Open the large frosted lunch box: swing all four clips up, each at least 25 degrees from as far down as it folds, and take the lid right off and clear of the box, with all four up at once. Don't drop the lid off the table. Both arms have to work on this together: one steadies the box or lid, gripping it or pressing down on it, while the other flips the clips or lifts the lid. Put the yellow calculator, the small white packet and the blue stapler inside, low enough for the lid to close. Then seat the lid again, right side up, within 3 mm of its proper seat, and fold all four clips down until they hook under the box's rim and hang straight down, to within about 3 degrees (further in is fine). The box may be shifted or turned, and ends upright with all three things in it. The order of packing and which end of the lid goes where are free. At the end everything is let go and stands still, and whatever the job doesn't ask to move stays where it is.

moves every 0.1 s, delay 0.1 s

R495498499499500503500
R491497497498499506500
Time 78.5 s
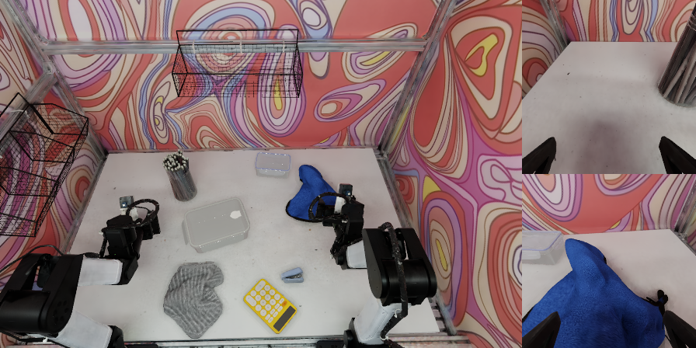C551 R559701387501533594600503497091 L399703375478540589597510520091

R475494494496499516487
R461489492495498526487
R444487490494496535483
R437488489492496541489
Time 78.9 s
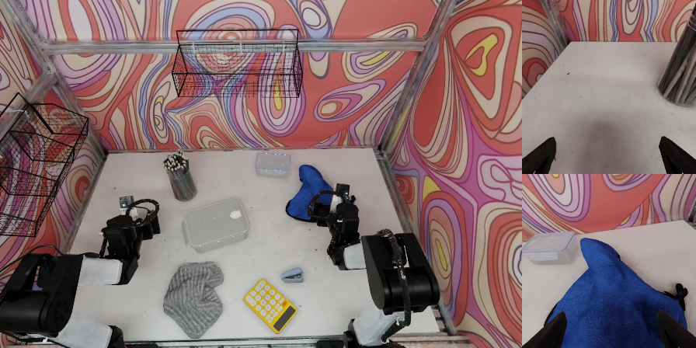C551 R549699384492535593598521500074 L399703375478540589597510520091

R431490489490495544487
R429487489489494545492
R429484490489493545492
R429481491488493546495
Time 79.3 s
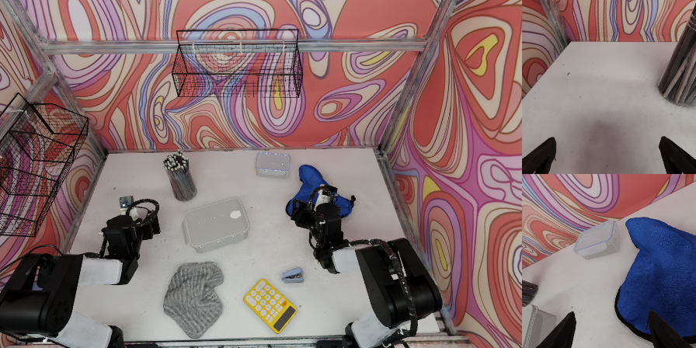C551 R527698380471537588581558502060 L399703375478540589597510520091

R429480491488492545500
R429482492487491545500
R436486493487491541500
R443487495487492538500
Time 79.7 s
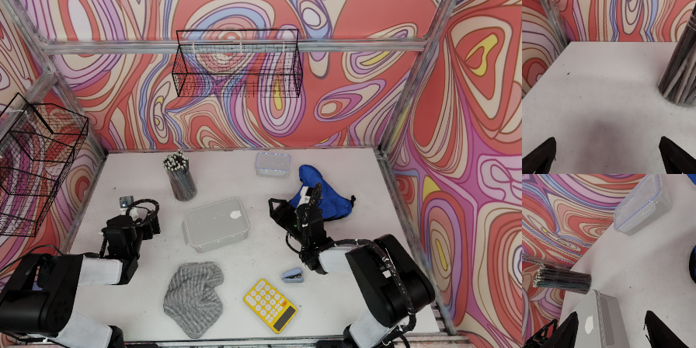C551 R505695376449532580551586498058 L399703375478540589597510520091

R456486497490493532500
R464486499493494528500
R476490500496496520500
R482494500498497514500
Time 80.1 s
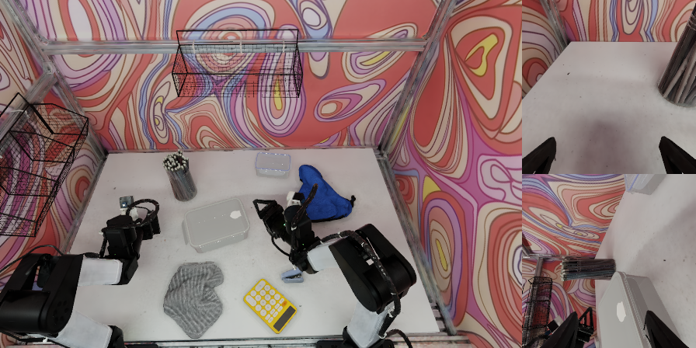C551 R495695375438526574528595490058 L399703375478540589597510520091

R488492501500498509500
R491491502501498506500
R493491502502498505500
R493492502502498503500
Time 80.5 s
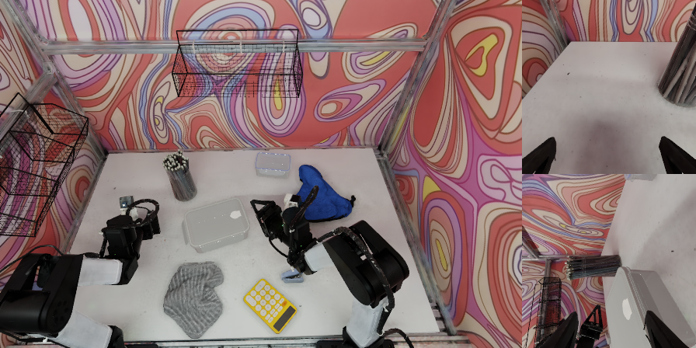C551 R494695375436524574522597488058 L399703375478540589597510520091

R494493502502498503500
R494494501502498502500
R495495501
R496497500
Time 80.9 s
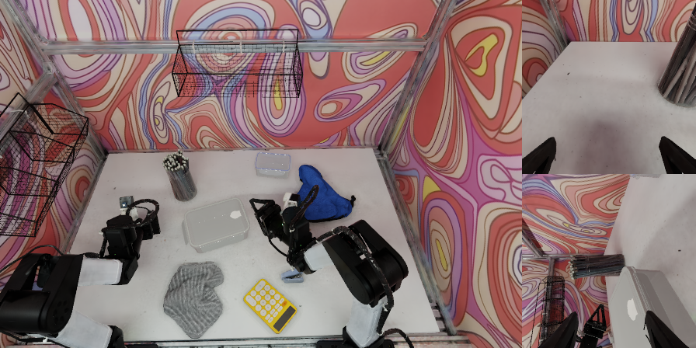C551 R493694376435521573521597490058 L399703375478540589597510520091

R497499500
hold
hold
hold
